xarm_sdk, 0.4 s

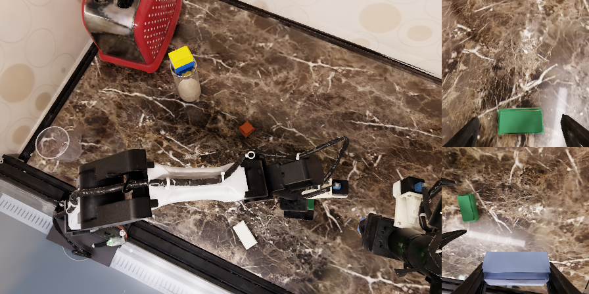R 249 -303 158, 24 5 -97, 19 -98 0, 63. L 280 -174 65, 20 -67 -72, -95 -30 1, 88. Camera 130 -3 771, 23 11 -97, 41 -91 -1
right.set_servo_cartesian([249.3, -302.9, 157.7, -180.0, -14.4, 11.0])
right.set_gripper_position(562)
left.set_servo_cartesian([279.6, -174.4, 64.8, 179.4, -44.2, -72.0])
left.set_gripper_position(786)

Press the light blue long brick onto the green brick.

right.set_gripper_position(196)
left.set_servo_cartesian([277.6, -174.0, 23.1, 180.1, -44.1, -72.6])
left.set_gripper_position(790)
